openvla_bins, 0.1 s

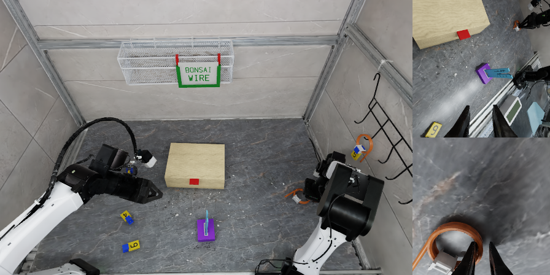R 410 238 935, 0 55 83, 94 29 -20, 19. L -156 174 732, 66 35 67, 72 -4 -69, 29. Camera 885, -1 -65 -76

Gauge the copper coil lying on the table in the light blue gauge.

128 128 128 128 128 128 50 128 128 128 128 128 128 80
